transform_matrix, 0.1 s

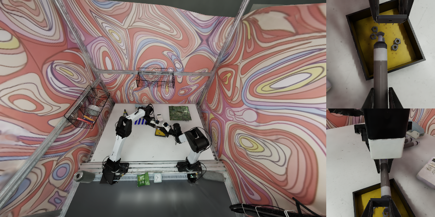R 315 -72 83, 45 82 -34, 87 -49 -2, 24. L 369 7 52, -23 -47 -85, -88 47 -3, 18. Camera -135 -55 921, 66 -3 -75, -2 -100 3
right matrix: 0.180 0.873 0.454 0.315 0.287 -0.488 0.824 -0.072 0.941 -0.018 -0.338 0.083; gripper: 0.024
left matrix: -0.411 -0.883 -0.227 0.369 -0.745 0.469 -0.474 0.007 0.525 -0.025 -0.851 0.052; gripper: 0.018

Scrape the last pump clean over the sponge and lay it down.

right matrix: 0.177 0.872 0.456 0.317 0.268 -0.488 0.831 -0.068 0.947 -0.025 -0.320 0.087; gripper: 0.000
left matrix: -0.384 -0.879 -0.282 0.359 -0.728 0.476 -0.494 0.009 0.568 0.016 -0.823 0.059; gripper: 0.000
